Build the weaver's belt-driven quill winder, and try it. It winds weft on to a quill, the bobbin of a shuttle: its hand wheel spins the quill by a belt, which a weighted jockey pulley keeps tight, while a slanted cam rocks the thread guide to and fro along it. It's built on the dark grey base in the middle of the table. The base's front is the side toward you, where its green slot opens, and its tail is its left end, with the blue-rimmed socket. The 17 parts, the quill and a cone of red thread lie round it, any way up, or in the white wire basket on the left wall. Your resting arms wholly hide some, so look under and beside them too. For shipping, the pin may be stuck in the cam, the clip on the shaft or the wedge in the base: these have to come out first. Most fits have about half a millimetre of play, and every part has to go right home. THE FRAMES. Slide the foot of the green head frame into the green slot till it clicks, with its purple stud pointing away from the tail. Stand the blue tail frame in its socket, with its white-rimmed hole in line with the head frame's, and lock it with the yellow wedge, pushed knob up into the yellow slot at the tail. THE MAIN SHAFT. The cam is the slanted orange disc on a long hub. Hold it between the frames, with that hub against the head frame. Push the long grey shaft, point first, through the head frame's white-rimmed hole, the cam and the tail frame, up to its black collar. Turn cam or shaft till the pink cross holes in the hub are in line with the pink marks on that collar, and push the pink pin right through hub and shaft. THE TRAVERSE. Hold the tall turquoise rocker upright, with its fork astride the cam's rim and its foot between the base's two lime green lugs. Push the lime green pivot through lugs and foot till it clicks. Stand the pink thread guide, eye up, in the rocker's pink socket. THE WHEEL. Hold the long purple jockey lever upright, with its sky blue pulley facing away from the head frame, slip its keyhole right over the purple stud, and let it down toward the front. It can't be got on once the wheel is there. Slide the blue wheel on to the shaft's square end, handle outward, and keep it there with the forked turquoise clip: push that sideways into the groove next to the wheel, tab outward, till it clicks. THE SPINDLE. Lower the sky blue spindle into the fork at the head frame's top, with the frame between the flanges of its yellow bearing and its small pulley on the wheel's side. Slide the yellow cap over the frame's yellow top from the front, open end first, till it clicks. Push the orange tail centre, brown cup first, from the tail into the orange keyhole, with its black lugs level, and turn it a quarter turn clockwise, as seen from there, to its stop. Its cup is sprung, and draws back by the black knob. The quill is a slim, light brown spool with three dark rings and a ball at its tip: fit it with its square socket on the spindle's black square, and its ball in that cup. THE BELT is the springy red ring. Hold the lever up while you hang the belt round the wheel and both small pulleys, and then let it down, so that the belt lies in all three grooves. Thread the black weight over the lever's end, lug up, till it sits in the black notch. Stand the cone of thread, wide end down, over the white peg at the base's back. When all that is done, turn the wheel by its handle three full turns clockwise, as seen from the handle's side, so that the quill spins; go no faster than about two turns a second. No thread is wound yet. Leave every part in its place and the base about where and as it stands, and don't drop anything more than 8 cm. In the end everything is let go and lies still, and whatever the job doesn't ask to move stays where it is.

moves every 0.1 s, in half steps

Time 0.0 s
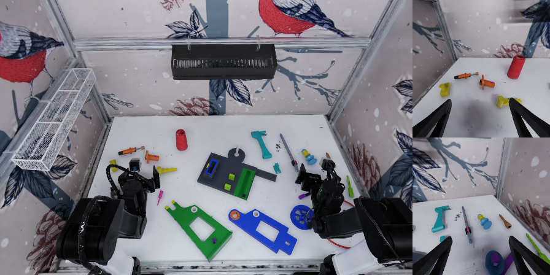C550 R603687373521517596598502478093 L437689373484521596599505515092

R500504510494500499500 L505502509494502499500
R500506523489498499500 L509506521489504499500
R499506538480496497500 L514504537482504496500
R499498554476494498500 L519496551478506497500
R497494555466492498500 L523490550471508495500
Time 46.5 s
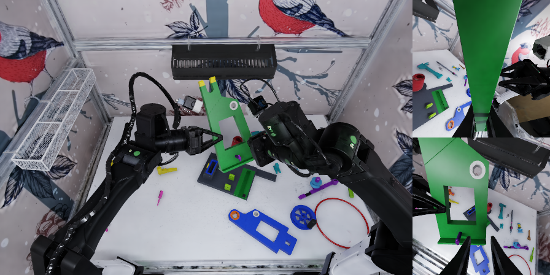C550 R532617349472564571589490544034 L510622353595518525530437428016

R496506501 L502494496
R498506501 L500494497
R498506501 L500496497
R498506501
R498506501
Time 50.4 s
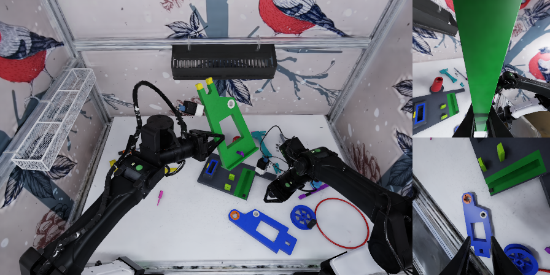C550 R553687342456590496567536565034 L511623355583520552554448434016

R497506487493498508500 L450514536525412516490
R499506488494498505500 L446552521517414525490
R498504491 L443576511512416531490
R499502496 L447602493510424540490
R502502496 L450618481513430546490
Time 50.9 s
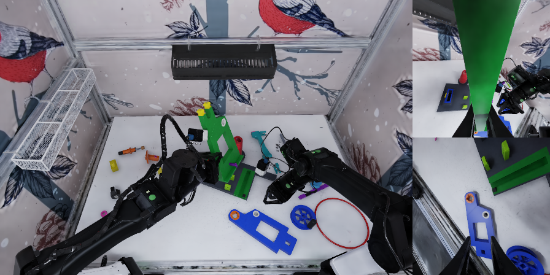C550 R552688341453588494565539565034 L509642351553532579584468457016

R502502496 L467626470518442547490
L480622465523452546490
L504610466527464535490
L524606469528472526490
L531588471527482512490
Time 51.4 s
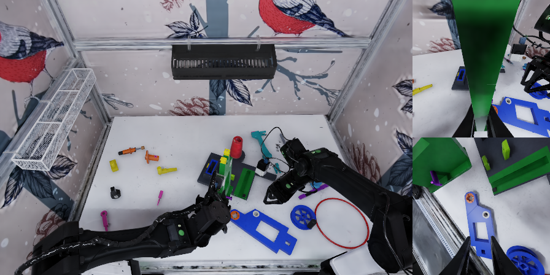C550 R552688340453588493565539565034 L513674338532539586594499465016

L532570473524486502490
L524540482521488491490
L520522487519490485490
L511510494515490486490
L505510496511490489490
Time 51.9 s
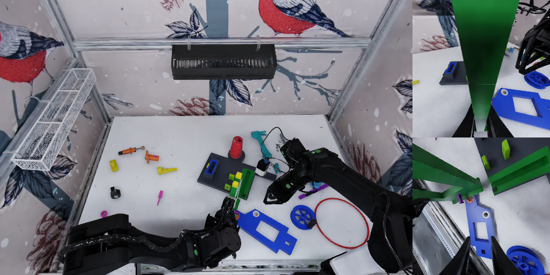C550 R552688340453588493565539565034 L520686332536534587592502462016

L502512496511490491490
L498518494508490494490
L497522492508492497490
L495522494508492497490
L494520502506492498490
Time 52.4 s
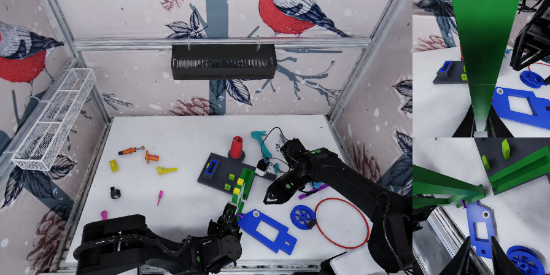C550 R552688340453588493565539565034 L523689329538529588592499461016

L495524506504492502490
L497524515504494505490
L497524522502494506490
L496524518500496507490
L494524515497496510490
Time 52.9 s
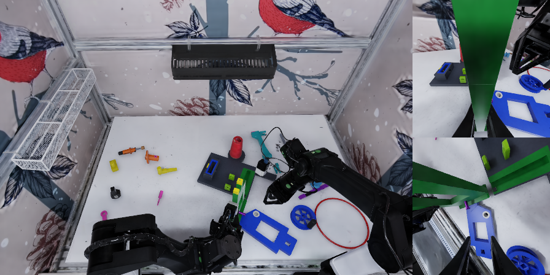C550 R552688340453588493565539565034 L524689331538525589592496461016

L492524509499496511490
L490526507499496511490
L490526507499496511490
L490524507499496511490
L492524506497496512490
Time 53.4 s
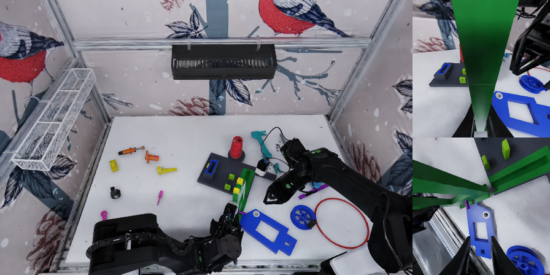C550 R552688340453588493565539565034 L524689331538525589592496461016

L491524505497496512490
L490524503497496512490
L488524501497498512490
L488524501497498510490
L488522501497498510490
L488522501497498510490
L487522500497500510490
L487522500497500510490
L489526506496500511490
L490530510496500511490
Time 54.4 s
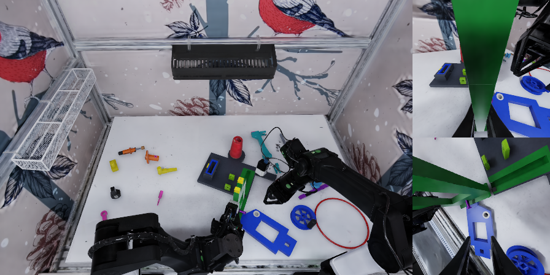C550 R552688340453588493565539565034 L525689332537525589593496462016

L491532512496502511490
L492532506494502512490
L491530502495502514490
L492530499495504514490
L492530499495504514490
L492530499495504514490
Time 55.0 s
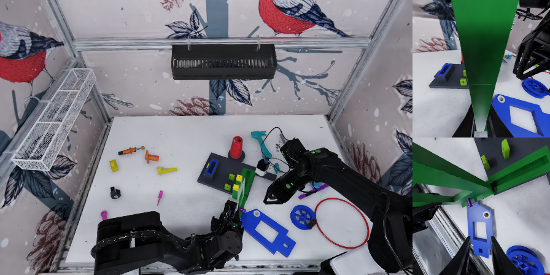C550 R552688340453588493565539565034 L525689334537524590593495463016

L490530497495504514490
L492532496497502515490
L492532496497502515490
L490530497497502515490
L492530496495504514490
L492530496494504515490
L492530496494504515490
L491530495494504515490
L491532495494504515490
L492534493494506515490
L492534493494506515490
L492534493494506515490
L491534495494506515490
L491534495494504515490
L492534493494506515490
L492534493494506515490
L492534493494506515490
L492534493494506515490
L492534493494506515490
L491534495494506515490
L491534495494506515490
L492534493494506515490
L492534493494506515490
L494532499494506515490
L495534504494506515490
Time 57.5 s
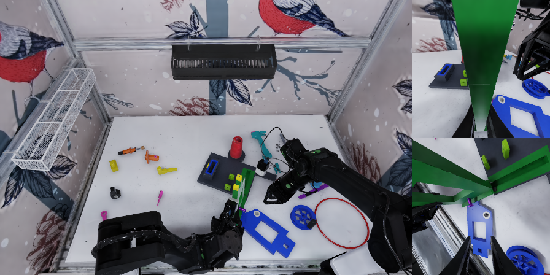C550 R552688340453588493565539565034 L525689334536524590593495464016

L497532510494506515490
L500534510494506515490
L500532510494506515490
L502532509495506516490
L502532509495506516490
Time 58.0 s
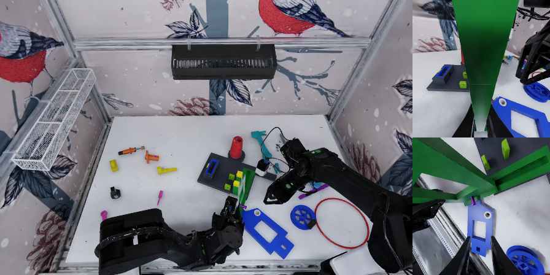C550 R552688340453588493565539565034 L526689337536524590593494464016

L502532509495506516490
L499532506494506515490
L497532500494506515490
L495532496494504515490
L495532496494504515490
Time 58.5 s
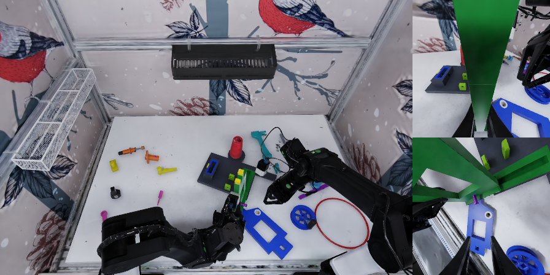C550 R552688340453588493565539565034 L526689339537524590593495464016

L495532496494504515490
L494532495494504515490
L494532495494504515490
L495532494494504515490
L494532495494504515490
L494532495494504515490
L494532495494504515490
L494532495494504515490
L494532495494504515490
L497532500494504515490
L499532506494504515490
L500532510494506515490
L500532507494506515490
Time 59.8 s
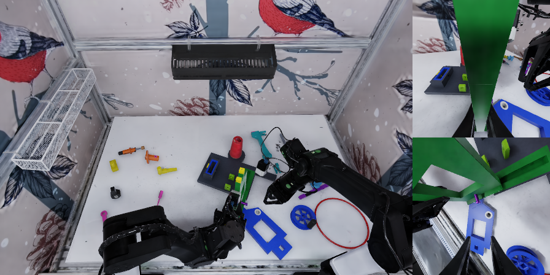C550 R552688340453588493565539565034 L527689340536525590593495464016

L497532502495506514490
L498532497495506514490
L495534496494504515490
L494534495494504515490
L494534495494504515490
L494532495494504512490
L494532495494504512490
L494534495495504514490
L494534495494504515490
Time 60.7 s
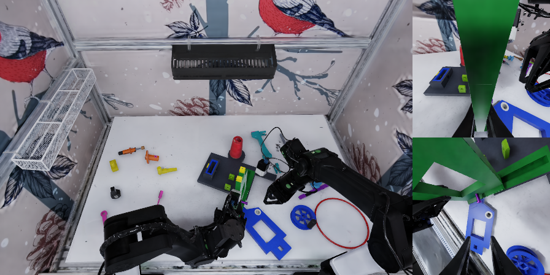C550 R552688340453588493565539565034 L527689341536525590593496464016

L494534495494504515490
L494534495494504515490
L494532495494504512490
L494532495494504512490
L495526496496504511490
L496520498496502508490
L499514496498502507490
L501508494498502504490
L501510494
L501510494
L501510494
L501510494
L501510494
L501510494
L501510494
L499510496
L501508494
L500506497
L502506496
L500506497
L500506497
L499506498
L499506498
L500506497
L500506497
L499506498
L499506498
L499506498498502501520
L499506498500502503520
L499504498498502501517
L504474502504498489500
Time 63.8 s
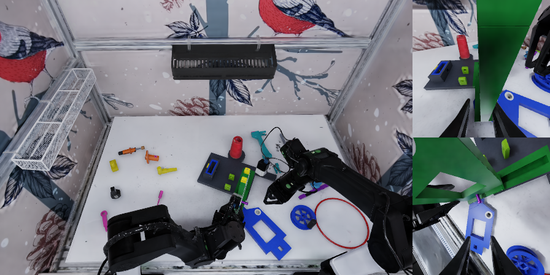C550 R552688340453588493565539565034 L526696339536533587592503461034

L509456505508496481500
L509456508508496481500
L507456510509496483500
L506460508508496484500
L505466506506496488500
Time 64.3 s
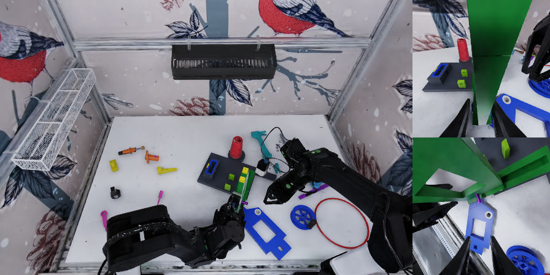C550 R552688340453588493565539565034 L527693340537529588592499462034

L502476503504498492500
L502488503
L501496502
hold
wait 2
R515490513505510496500 L496500488
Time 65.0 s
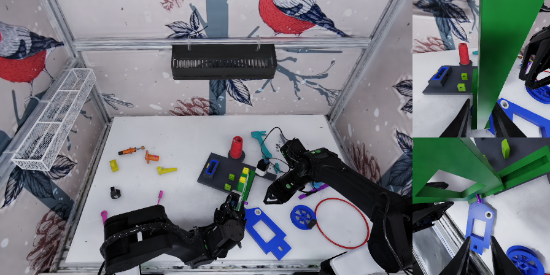C550 R553688340454588493565539565034 L527690340537526589593496462034

R531478527507518492500 L491496475
R561458546515534486500 L482494463
R582436563521544481500 L475500454
R609412570529558475500 L467512457496498508500
R628400565531566471500 L465518461497496510500
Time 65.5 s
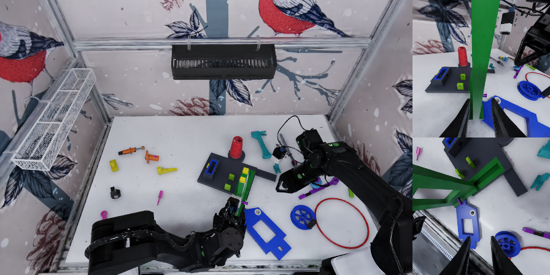C550 R566680350463592511583528549034 L527685334540523589592494461034

R641398548528570468500 L473538478494498522465
R644398533526572468500 L479556489494500535465
R631410516521566471500 L482580496490504553486
R618418503519560475500 L489594496488508567500
R592434495517548479500 L491606492485514579500
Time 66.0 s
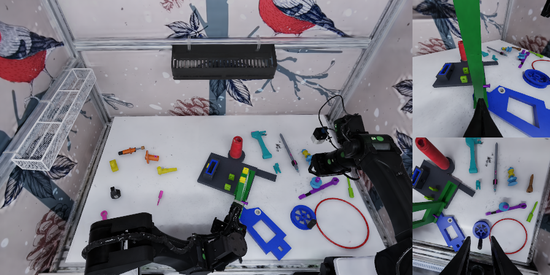C550 R591663355488593535599508512034 L525691331535532588591509460000

R572444492515538483500 L486618488481518587500
R545460496511524489500 L477614490481518583500
R527472499508514491500 L472606494480516576500
R515478503508508494500 L476586505484512561500
R511480504509504495500 L483566513487510545500
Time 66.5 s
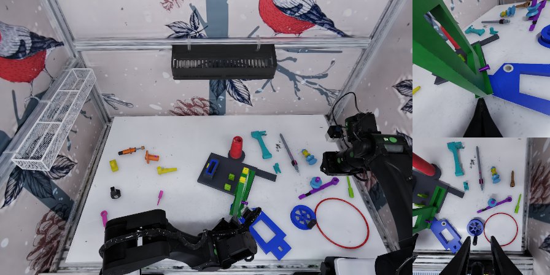C550 R598659353497593537600503501034 L524704332526550583579539452000

R508478507509504495500 L486550511490508530500
R508478507510504497500 L487540503491506522500
R505480506510502497500 L489536496492506516500
R504486505509502498500 L489534496493504513500
R502490506 L489532496493504513500
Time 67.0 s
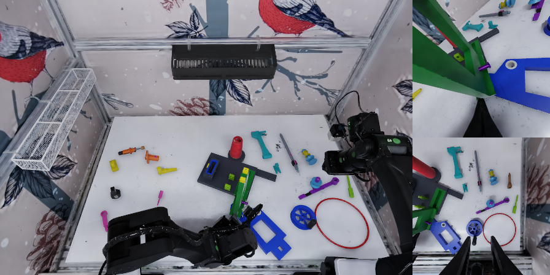C550 R598657353499592540600502499034 L524705333525553581575543450000

R500496507 L489532496493502513500
R500498507 L489528496494502512500
R499500506 L493518498496500508500
R500500503 L497508500
hold
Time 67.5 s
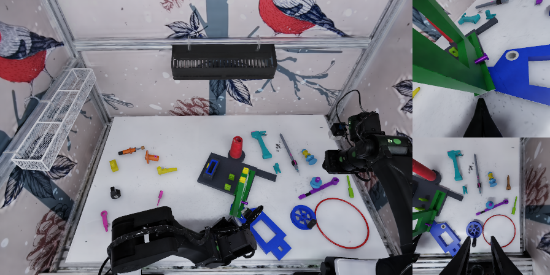C550 R599656354499591542600501499034 L522709332522556580572546448000

hold
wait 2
L504490499
L509482498502500499500
L512476499
L510472500
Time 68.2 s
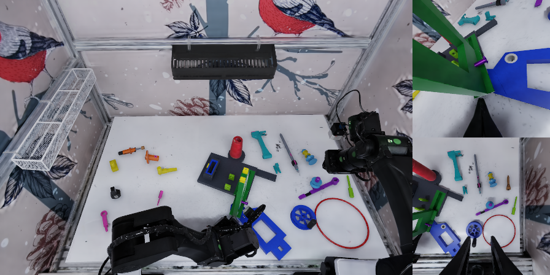C550 R599656354499591542600501499033 L523708333522557579572546448000

L505478506
L503484513503498498500
L501490517
L502494519
L507498515
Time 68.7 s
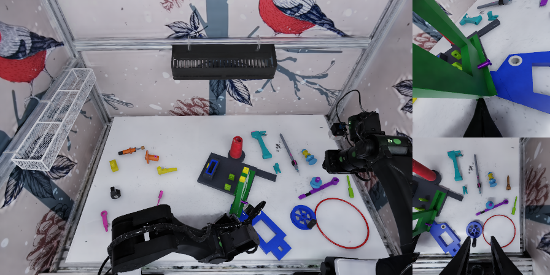C550 R599656354499591542600501499033 L523707335520557580572547449000

L509502515
L511506517502502496500
L511504517502502493500
L511500511502502493500
L510494507502502493500
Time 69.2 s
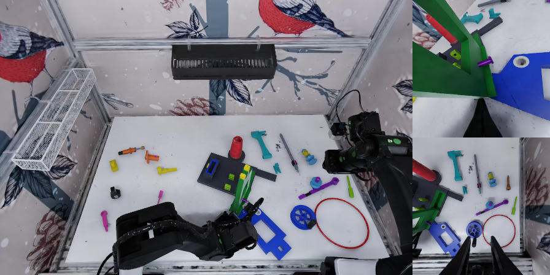C550 R599656354499591542600501499033 L523709337520557580572547449000

L510494503502502493500
L510494503501502494500
L510494503501502494500
L510494503501502494500
L507494502
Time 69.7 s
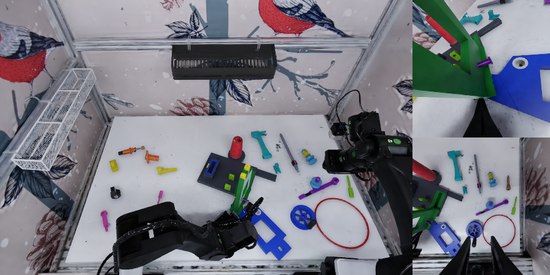C550 R599656354499591542600501499033 L524709337521556580572546448000

L506496501
L503496500
hold
hold
L501500512
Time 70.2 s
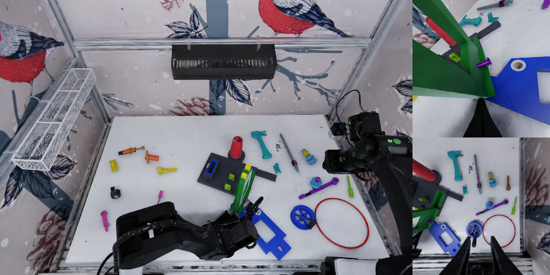C550 R599656354499591542600501499033 L524709338522556580573545448000

L507500522
L513500533
L518500539
L522498539
L522498539
